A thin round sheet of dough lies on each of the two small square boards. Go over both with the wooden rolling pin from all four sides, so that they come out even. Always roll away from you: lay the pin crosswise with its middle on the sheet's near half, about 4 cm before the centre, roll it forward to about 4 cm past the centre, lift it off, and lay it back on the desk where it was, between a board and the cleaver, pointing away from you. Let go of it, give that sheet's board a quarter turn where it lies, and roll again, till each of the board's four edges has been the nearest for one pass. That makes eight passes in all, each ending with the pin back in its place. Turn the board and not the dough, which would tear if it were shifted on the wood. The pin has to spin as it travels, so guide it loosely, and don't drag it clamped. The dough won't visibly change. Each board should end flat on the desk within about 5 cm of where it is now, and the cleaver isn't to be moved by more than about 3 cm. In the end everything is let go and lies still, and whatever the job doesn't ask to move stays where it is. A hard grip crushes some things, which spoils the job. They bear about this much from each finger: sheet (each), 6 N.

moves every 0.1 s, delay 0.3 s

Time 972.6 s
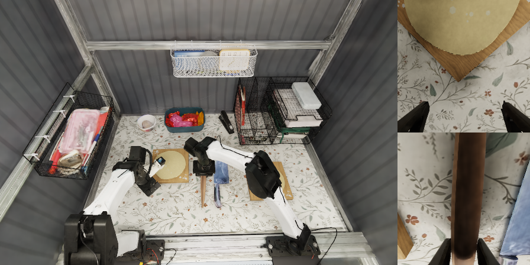C551 R500721360498600500600502500028 L435706348502596527570518431088

R502500501
R502500501
R502500501501500499517
R502500501500500499517
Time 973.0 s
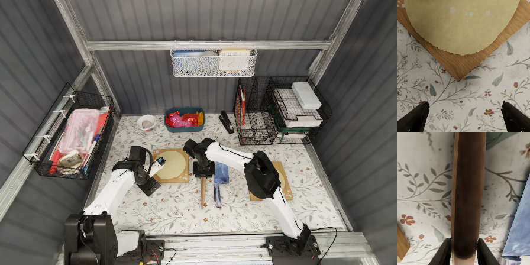C551 R500722359499600499600501499028 L435706348502596527570518431088

R502499501500500499513
hold
hold
hold
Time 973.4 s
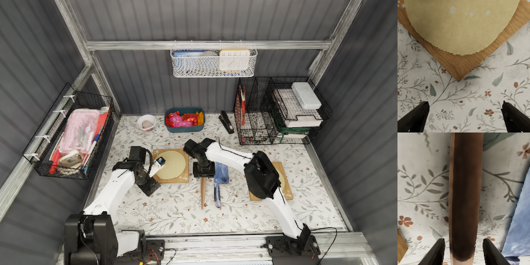C551 R501722359500600500600500499043 L435706348502596527570518431088

R500490500
R499481500
R499460501
R500444500
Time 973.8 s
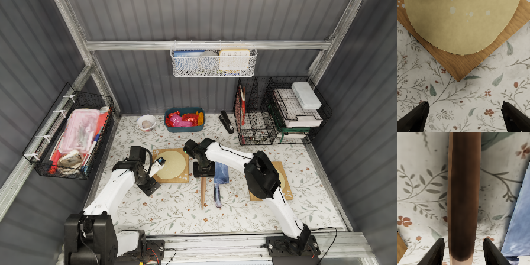C551 R501722359501600500600499499044 L435706348502596527570518431088

R507437495500500501516
R515439489499500499516
R521456484498500498536
R519464486499500500528
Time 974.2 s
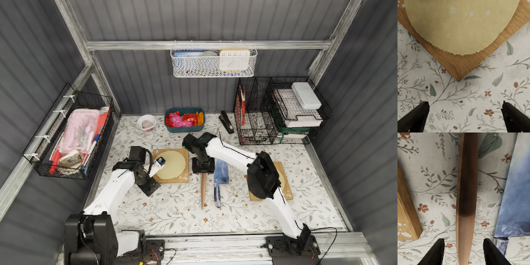C551 R500711360499600501600501499047 L435706348502596527570518431088

R515471490501500502515
R513478492
R510483493
R508485494
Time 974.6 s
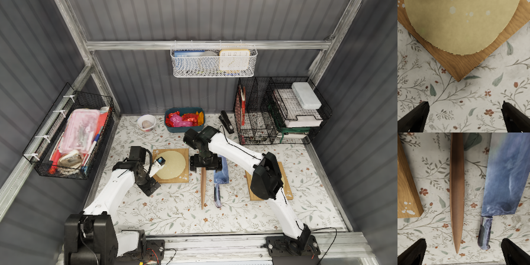C551 R504702357502600498600498499087 L435706348502596527570518431088

R507485495502499503500
R505484498503499504500
R502484500503499505500
R499484502504499505500
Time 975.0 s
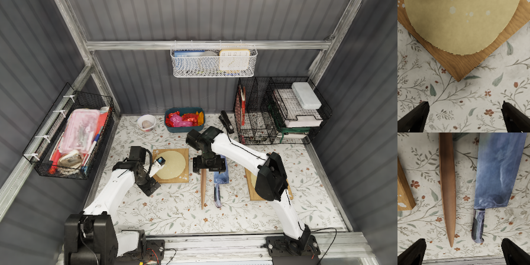C551 R507701354504600497600496499087 L435706348502596527570518431088

R499485502503499505500
R499486502503499504500
R499486502503499504500
R499487502503500504500
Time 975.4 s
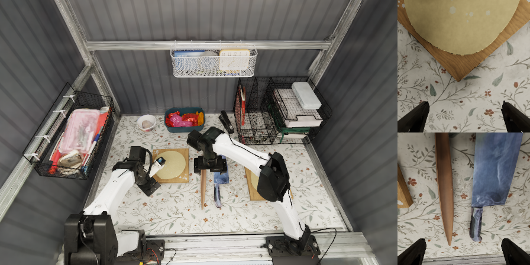C551 R508700353504600497600496499087 L435706348502596527570518431088

R500491501502500503500
R500497501
hold
R500504500
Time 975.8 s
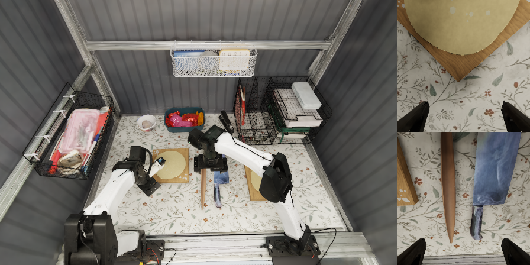C551 R507697354501600499600499500087 L435706348502596527570518431088

R500504500
R500504499
R500503499
R500503500
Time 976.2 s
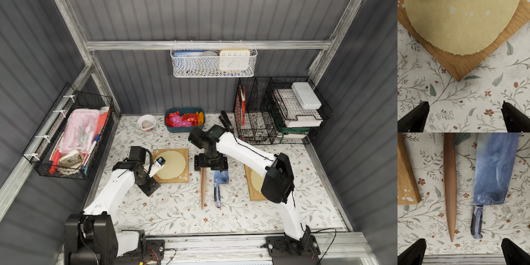C551 R508696354500600500600500500087 L435706348502596527570518431088

R500502500
hold
hold
R499502499
R499502499
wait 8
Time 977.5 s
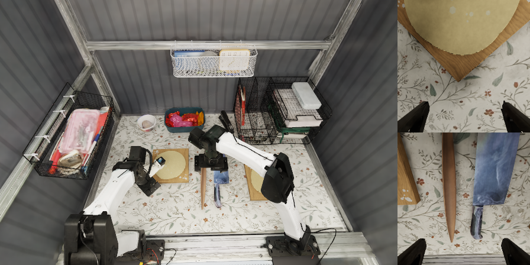C551 R508697354500600500600500500087 L435706348502596527570518431088

done
